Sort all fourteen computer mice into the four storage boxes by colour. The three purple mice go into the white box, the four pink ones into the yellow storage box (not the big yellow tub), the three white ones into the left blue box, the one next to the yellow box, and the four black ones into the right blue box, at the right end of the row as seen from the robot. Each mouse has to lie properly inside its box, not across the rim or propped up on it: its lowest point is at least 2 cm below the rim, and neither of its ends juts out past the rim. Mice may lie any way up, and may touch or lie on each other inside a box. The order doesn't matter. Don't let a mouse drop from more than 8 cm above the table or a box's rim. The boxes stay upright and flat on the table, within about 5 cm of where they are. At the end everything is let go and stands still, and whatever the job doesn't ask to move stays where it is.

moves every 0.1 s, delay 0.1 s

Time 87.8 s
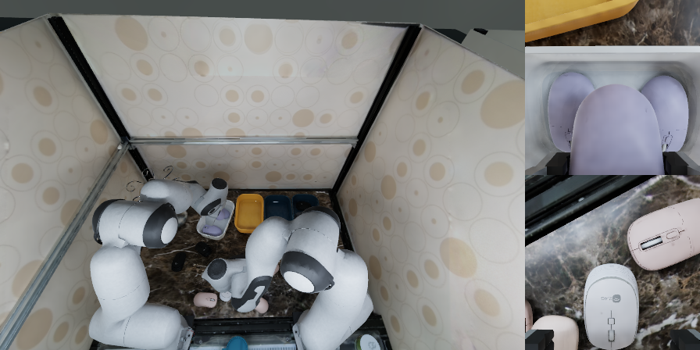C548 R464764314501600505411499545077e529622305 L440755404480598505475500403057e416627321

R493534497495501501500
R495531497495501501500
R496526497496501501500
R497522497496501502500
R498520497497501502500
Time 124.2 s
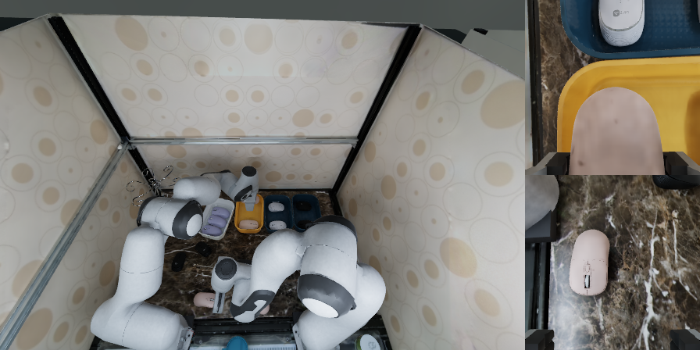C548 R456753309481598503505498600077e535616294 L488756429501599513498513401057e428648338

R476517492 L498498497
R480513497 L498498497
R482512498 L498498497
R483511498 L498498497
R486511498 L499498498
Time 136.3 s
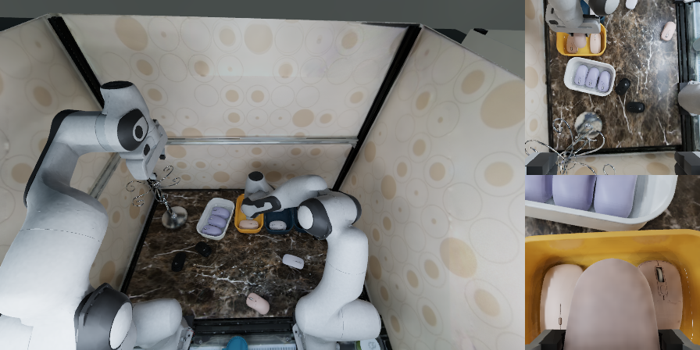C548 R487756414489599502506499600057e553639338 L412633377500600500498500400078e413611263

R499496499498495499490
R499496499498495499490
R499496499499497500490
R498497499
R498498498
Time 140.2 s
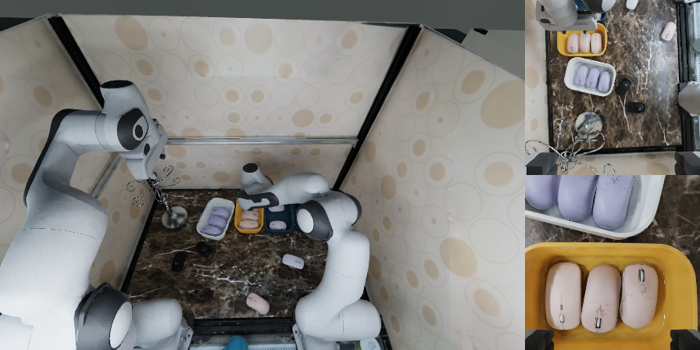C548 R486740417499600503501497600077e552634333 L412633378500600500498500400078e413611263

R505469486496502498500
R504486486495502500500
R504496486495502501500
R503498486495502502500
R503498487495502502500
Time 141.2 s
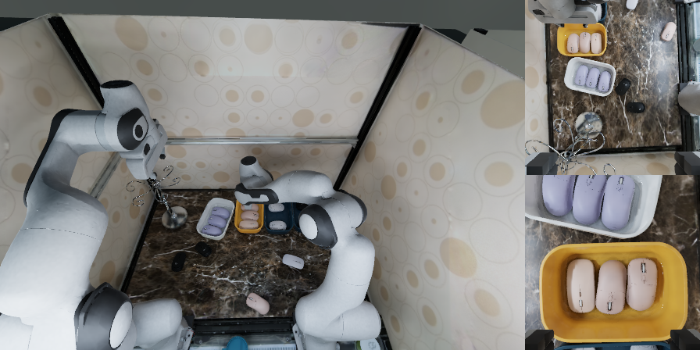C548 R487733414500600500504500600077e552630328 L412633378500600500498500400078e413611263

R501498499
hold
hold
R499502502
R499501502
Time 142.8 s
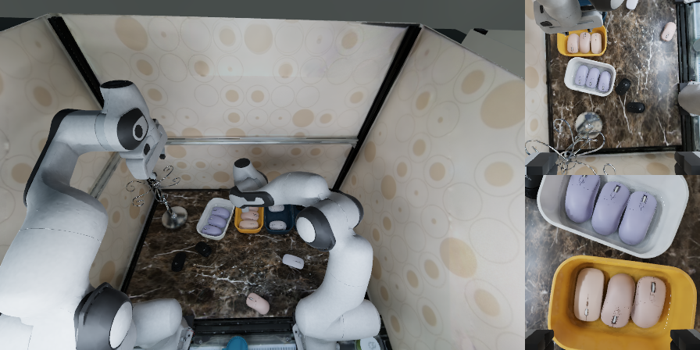C548 R473733407500600499479501598077e545631328 L412633377500600500498500400078e413611263

R373539449499450502500e433538513
R407532464500464502500e448532511
R407535457500462502500e444535505
R407537448501458501500e441537498
R399542432502451501500e433541490
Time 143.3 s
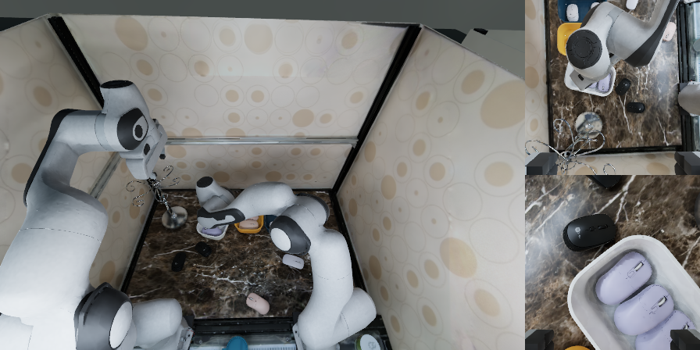C548 R436744385499600498430501572077e526639328 L412633377500600500498500400078e413611263

R421534446501464501500e447534491
R423536439502465500500e446535485
R431535440502465500500e450534481
R435534439503464500500e452534478
R443532442503468500500e457532477
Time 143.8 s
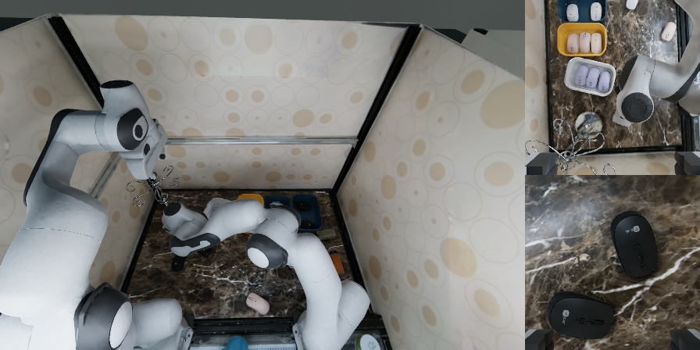C548 R408755357500600498404501528077e509648322 L412633377500600500498500400078e413611263

R457525458503477500500e467526482
R473517481503487501500e480519490
R486510500502494501500
R493507510502498501500
R495506511
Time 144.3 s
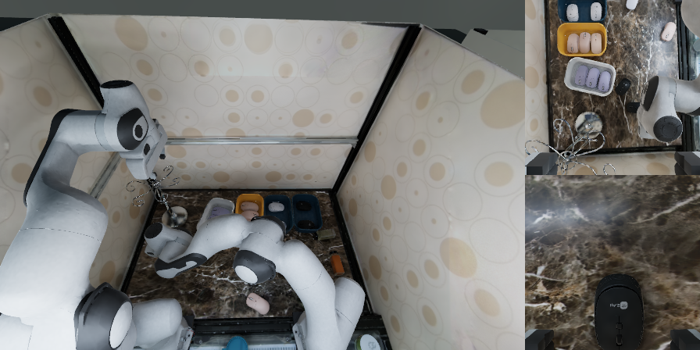C548 R399760345501600499400501509077e500653316 L412633377500600500498500400078e413611263

R494506508
R494506505
R494506503
R495506502
R496504501
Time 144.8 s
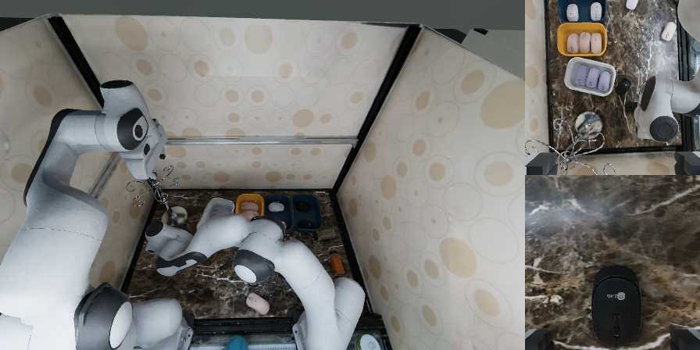C548 R398761347501600499400501510077e500655317 L412633377500600500498500400078e413611263

R497501500
hold
R500498500
R501498500
R502499501
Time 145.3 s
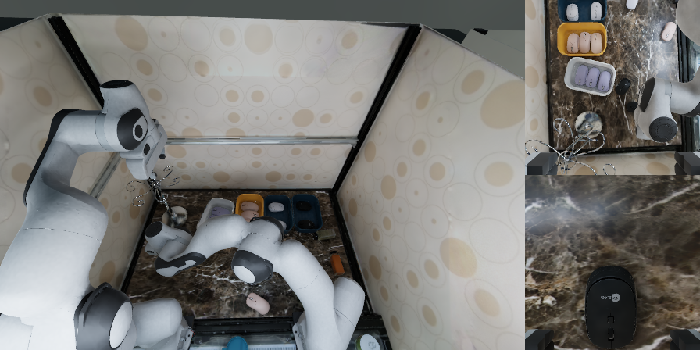C548 R397761347500600499400500509077e499656317 L412633377500600500498500400078e413611263

R502499501
R502499500
R502499500
R502499500
R502499500
R499510501
R495521502500500500500
R494532502
R492540502
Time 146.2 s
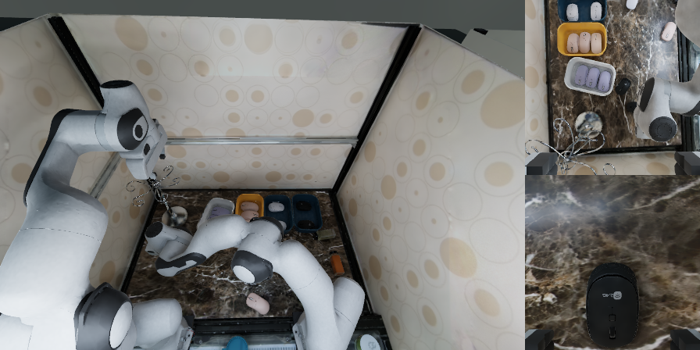C548 R398764347501600500400501508077e498658317 L412633377500600500498500400078e413611263

R494544501
R496545500
R497532500
R496519500
R495507501
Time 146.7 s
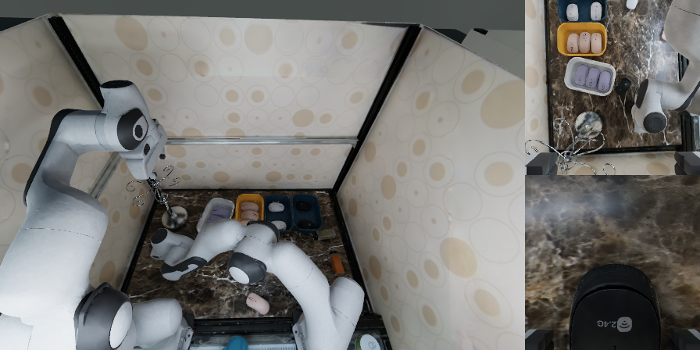C548 R398778347501600500400501508077e496665318 L412633377500600500498500400078e413611263

R494500501
R494499501
R496501500
R498503500
R500504500
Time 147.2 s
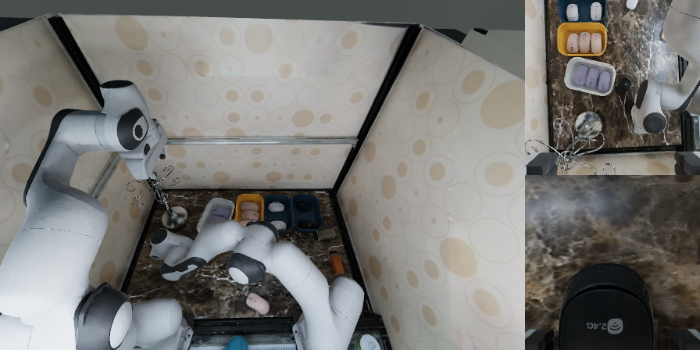C548 R397777347500600500400500508077e495666318 L412633377500600500498500400078e413611263

R500504500
R500502501
R500500501500500500460
R500499500500500500460
R500498500500500500460
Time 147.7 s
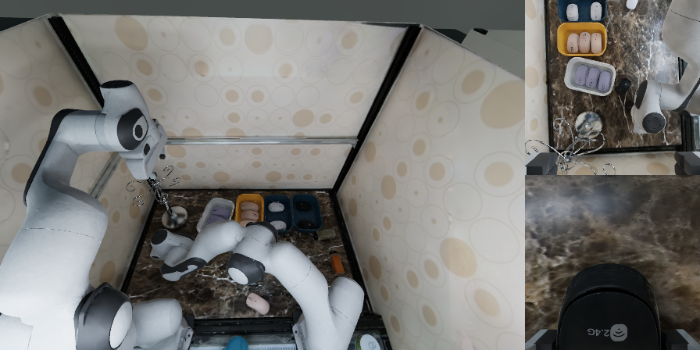C548 R397778347500600500400500509058e495667319 L412633377500600500498500400078e413611263

R501499500500500500460
R501499500500500500460
R501499500500500500460
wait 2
R505478498
R510458496
R520446502500503500490
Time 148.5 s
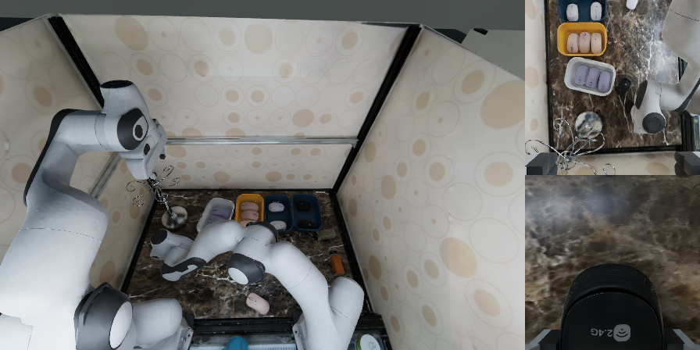C548 R396776348499600501400499509058e496664319 L412633377500600500498500400078e413611263

R533439506499506499490
R548453509498509498490
R558469510497510498490
R559484507496511498490
R558489504496511500490
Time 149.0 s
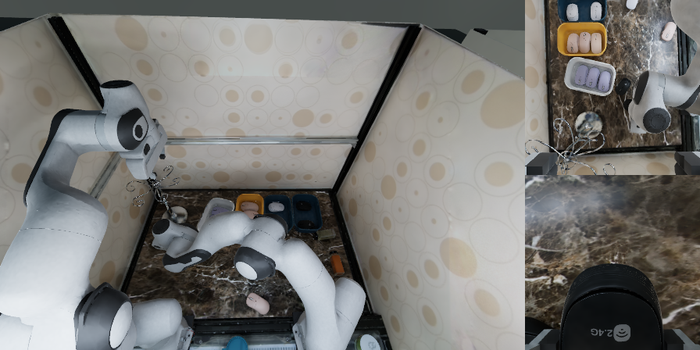C548 R406762355501600503402500517058e503652319 L412633377500600500498500400078e413611263

R556487503496512501490
R552484502496512501490
R552478503497512501490
R552474504497513501490
R550474503497512501490
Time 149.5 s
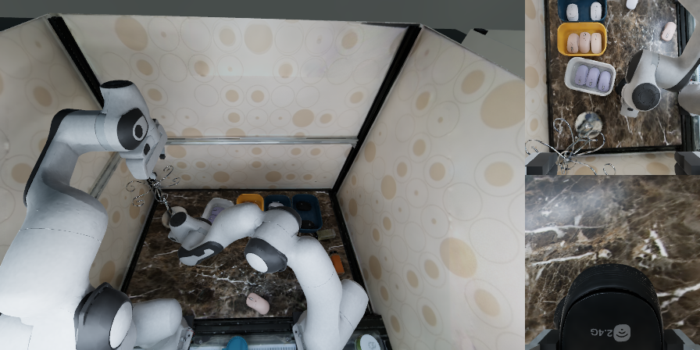C548 R422759360501600502405501530058e512643320 L412633377500600500498500400078e413611263

R552478504497513501490
R554484504498513502490
R553489504498513502490
R555492504498513502490
R556493505497513501490
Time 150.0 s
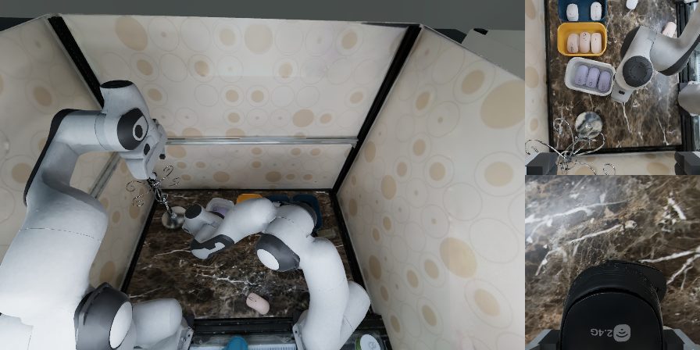C548 R437755366501600502410500543058e520635319 L412633377500600500498500400078e413611263

R553493504497512502490
R553493505498513502490
R553493505498513502490
R551493504498513502490
R552492504498513502490
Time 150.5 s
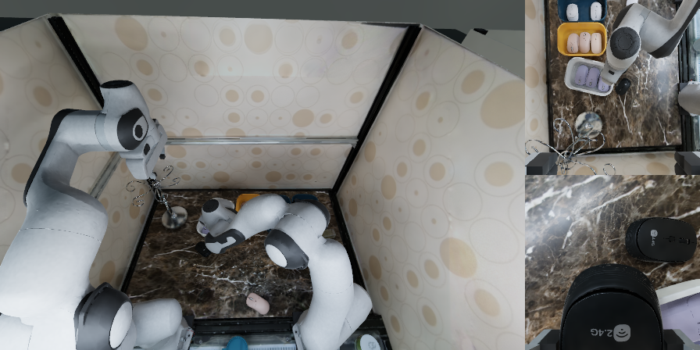C548 R454755373502600501416501555058e527630318 L412633377500600500498500400078e413611263

R553492505498513502490
R550492504499513502490
R551493504499513502490
R552493504499513502490
R549493503498513502490
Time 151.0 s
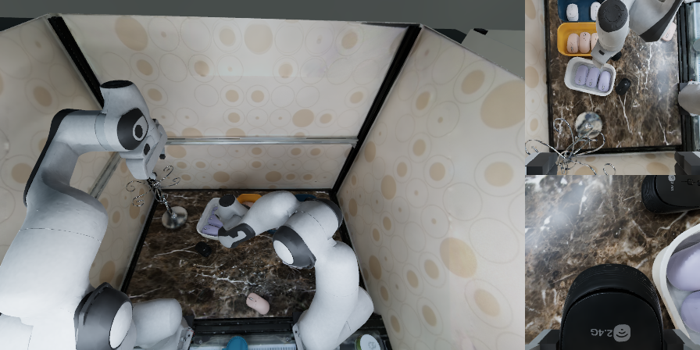C548 R470755379502600501425501566058e533627318 L412633377500600500498500400078e413611263

R550493504498513502490
R551493505499513503490
R548493504499512503490
R550493504499512503490
R550493504499512502490
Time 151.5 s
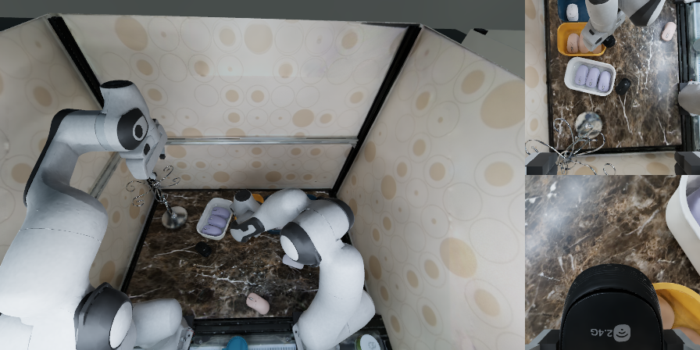C548 R486755385502600501435501576058e538625317 L412633377500600500498500400078e413611263

R548493504499511503490
R548493504499512503490
R549494504499512503490
R547494504499511503490
R548494504499510503490
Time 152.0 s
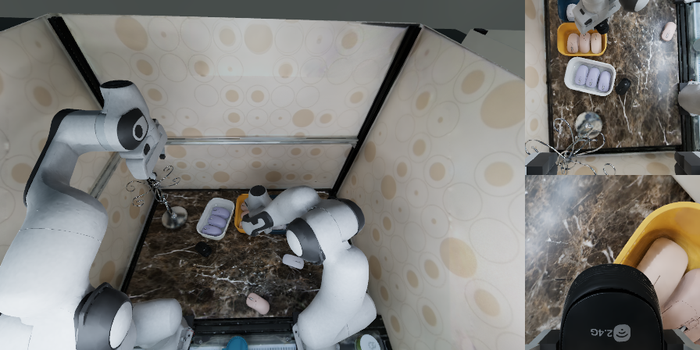C548 R503755392503600501448501585058e543624318 L412633377500600500498500400078e413611263

R548494505499510503490
R546494504500510503490
R546494504500510503490
R547494504500511503490
R541494502499510504490
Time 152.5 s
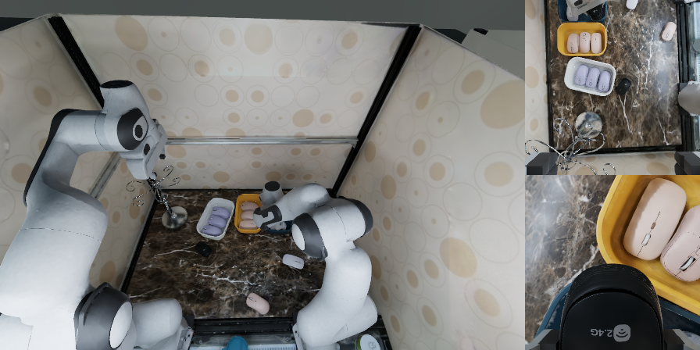C548 R519755398503600501460501591058e547624319 L412633377500600500498500400078e413611263

R542494503499510504490
R543494504500510504490
R539494504500509503490
R541494506500509503490
R542494508500510503490
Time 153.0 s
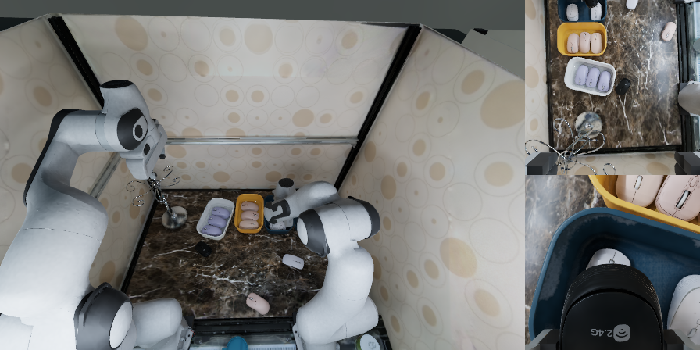C548 R535754402503600500472501596058e551624320 L412633377500600500498500400078e413611263

R537494508500509504490
R540495509499510504490
R541497510499510504490
R537499509498509504490
R539501510498509503490
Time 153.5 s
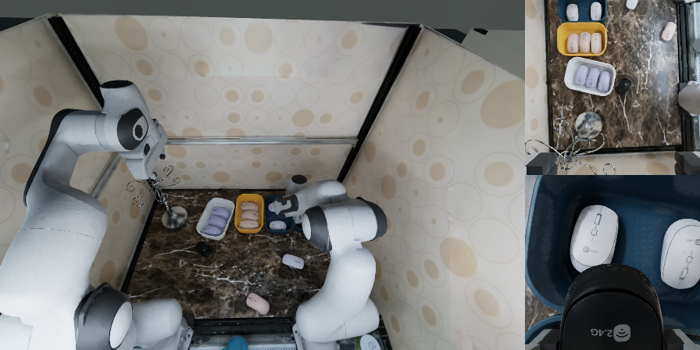C548 R550752408503600502485499599058e555624321 L412633377500600500498500400078e413611263

R537503511498509503490
R535505511498509504490
R524506508498507504490
R520508507498506504490
R516509505498505504490
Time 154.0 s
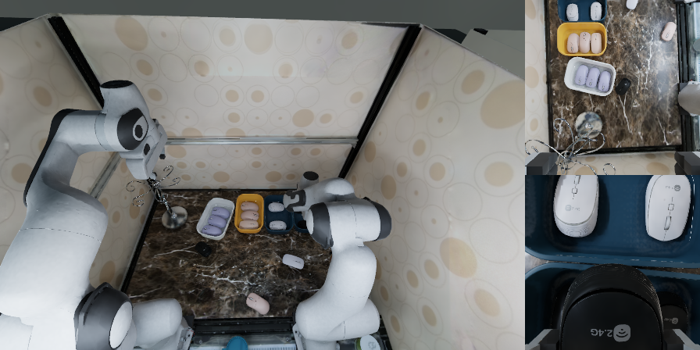C548 R562752412503600501495499600058e558625323 L412633377500600500498500400078e413611263

R515509504498504504490
R514508504498504504490
R513507503498503504490
R511507502498503504490
R510506502499503504490
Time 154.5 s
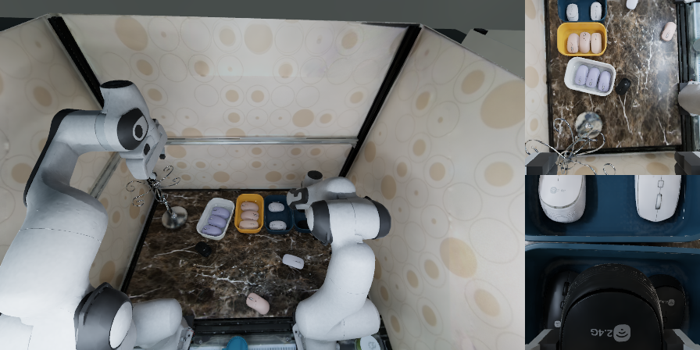C548 R567753414503600501500499600058e560627325 L412633377500600500498500400078e413611263

R509506501499503504490
R510506501499502504490
R508506501499502504490
R505505500499501504490
R503505499499501504490
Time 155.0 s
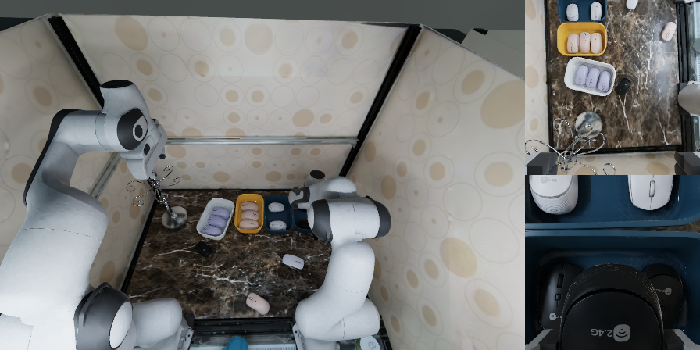C548 R570754415503600501502499600058e560627326 L412633377500600500498500400078e413611263

R501504498499500504490
R501504498499500503490
R501504498499500503490
R501504498499500503490
R501503498
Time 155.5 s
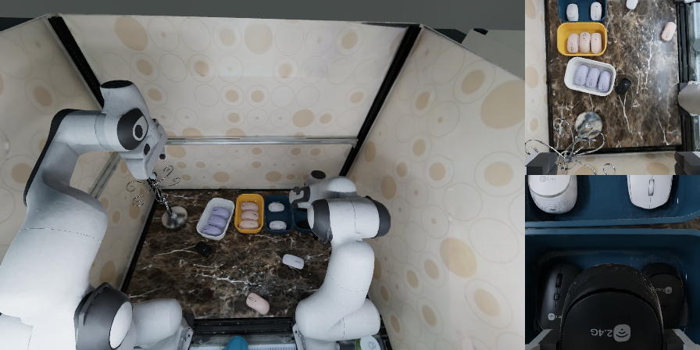C548 R570755415501600501503499600058e561628326 L412633377500600500498500400078e413611263

R500501499
hold
hold
hold
hold
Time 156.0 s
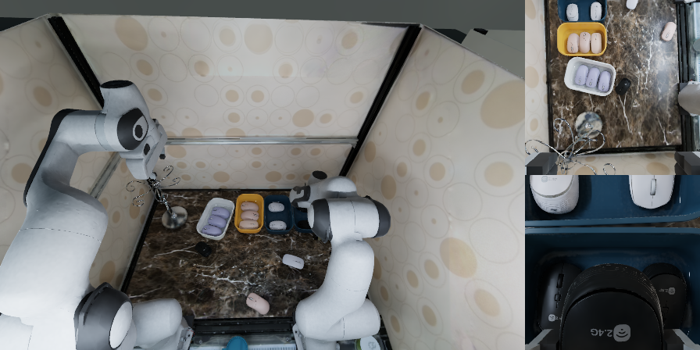C548 R570755415500600500503500600058e561629328 L412633377500600500498500400078e413611263

hold
R500510503
R500521507
R500531508
R500538509
R499541505
R499541501
R499528500
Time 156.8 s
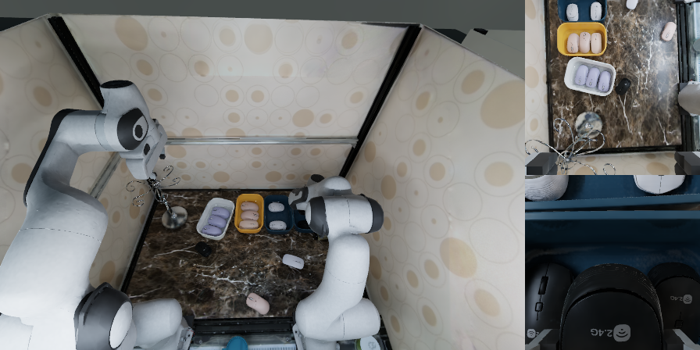C548 R570767415500600498503502600058e561634333 L412633377500600500498500400078e413611263

R499516501
R499504503502500500514
R499498504502500500509
R499497504502500500509
R499498502
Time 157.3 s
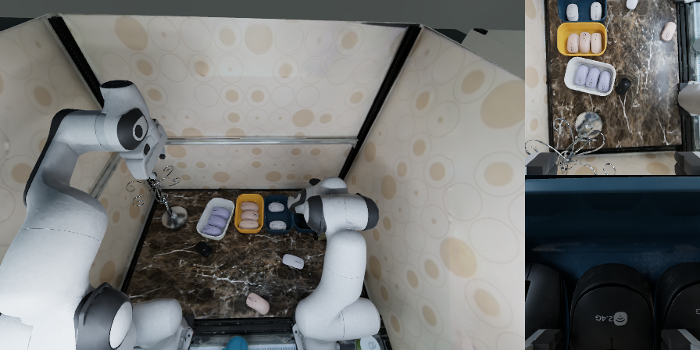C548 R571771415501600498503502600067e561637336 L412633377500600500498500400078e413611263

hold
hold
hold
R499479494
R498458490
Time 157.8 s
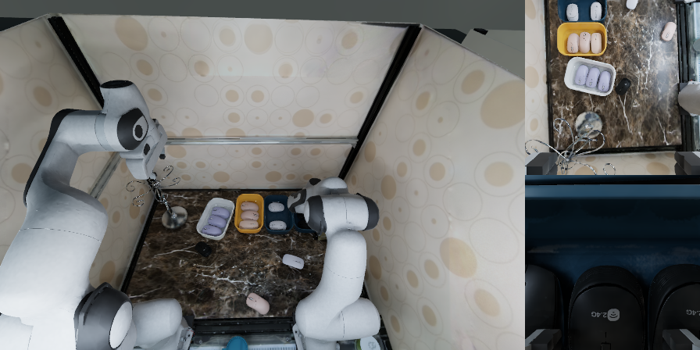C548 R570771416500600500503500600067e560636335 L412633377500600500498500400078e413611263

R487450488500498499500
R477448485499496498500
R464461479499494496460
R456476475498492494460
R453489472498492492460
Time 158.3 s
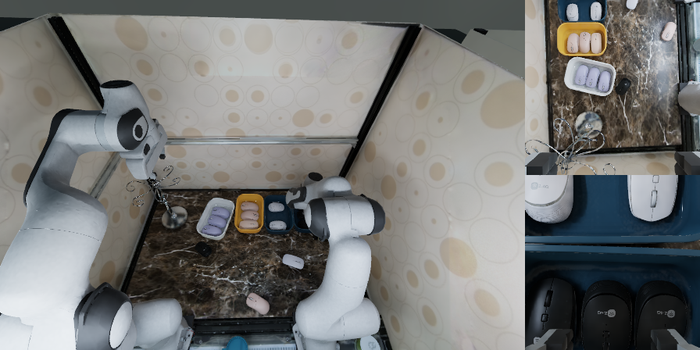C548 R562757415500600502497498600030e558630329 L412633377500600500498500400078e413611263

R466495476498494493469
R468496477499494493491
R470495479500493492500
R466493479501493491500
R472493481501495492500
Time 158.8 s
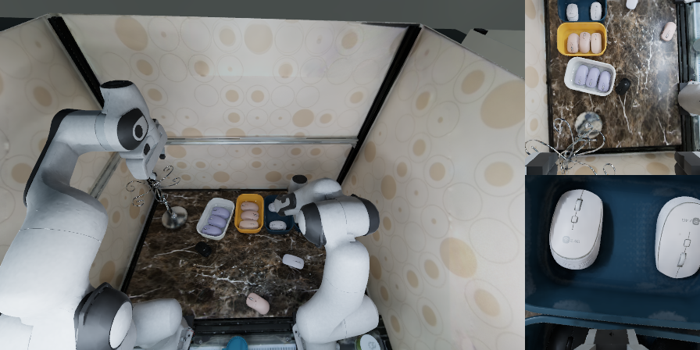C548 R546758409505600500487500599000e552627325 L412633377500600500498500400078e413611263

R469492481501494493500
R468492481502493493500
R465492480502493492500
R472492482502495493500
R470493481502494493500
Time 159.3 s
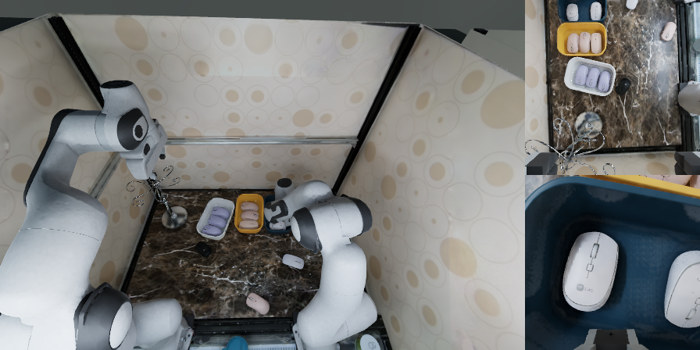C548 R531758404510599502478501598000e546626322 L412633377500600500498500400078e413611263

R470493481502493492500
R466493480503493492500
R473492483502495493500
R472492482502494493500
R471492482502494492500
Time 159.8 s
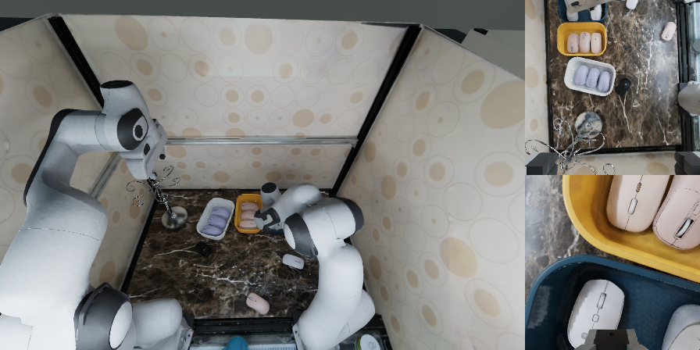C548 R517758400514599505469500595000e541626320 L412633377500600500498500400078e413611263

R467492481503493491500
R474492484503495492500
R472491484503494492500
R470491486503494491500
R466491486503493491500
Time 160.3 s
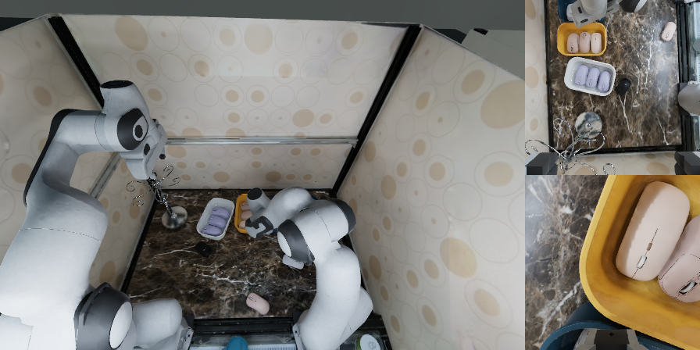C548 R504758393518598508460500592000e536626318 L412633377500600500498500400078e413611263

R473491490503495492500
R470493490504494492500
R468494490504494492500
R463496489505493491500
R470497492504495492500
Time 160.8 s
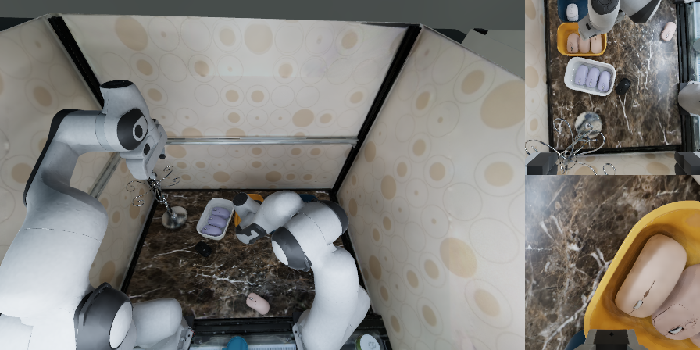C548 R491756388522597512452500588000e531626315 L412633377500600500498500400078e413611263

R467499493504494492500
R466501494505494492500
R461502494505493491500
R468503496505495492500
R465504495505494492500
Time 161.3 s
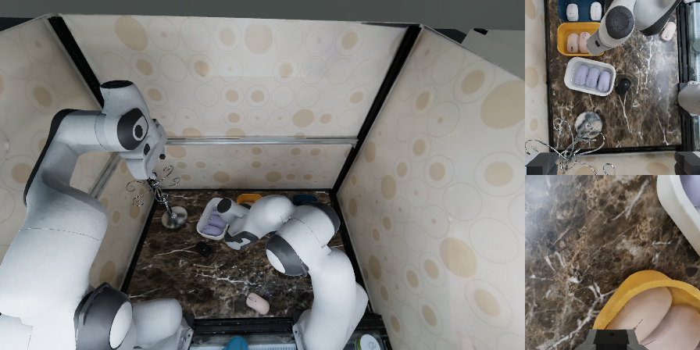C548 R477755382525596516444501583000e526627312 L412633377500600500498500400078e413611263

R464504496506494492500
R460503495507493492500
R467503497507495493500
R465502496507494493500
R464502496507494493500
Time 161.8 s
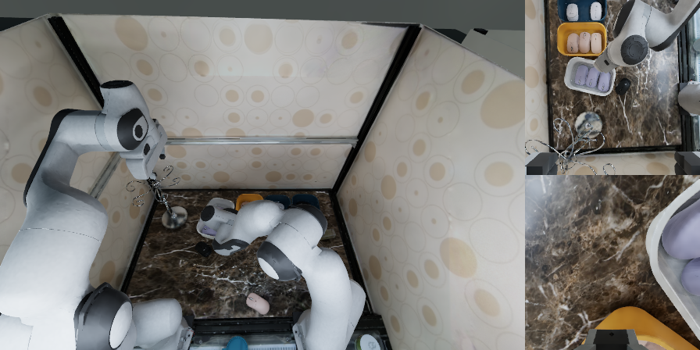C548 R463755378527594521436501577000e520630311 L412633377500600500498500400078e413611263

R459501496507493492500
R466502498507495493500
R464502498508495493500
R462503497508494493500
R460503497509493493500
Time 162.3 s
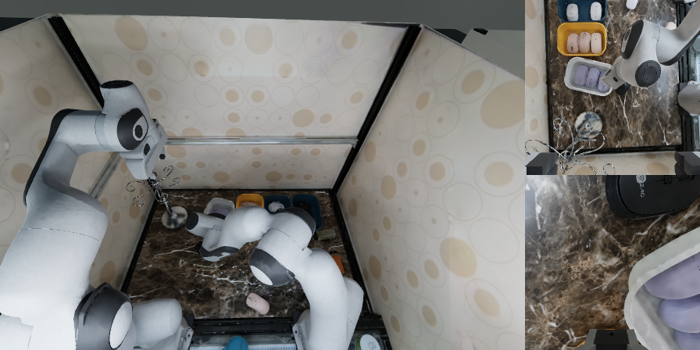C548 R450755373528592526430501571000e513634310 L412633377500600500498500400078e413611263

R465502498508495494500
R469506500508495494500
R475508502508496494500
R478510504508497495500
R481510504508497495500
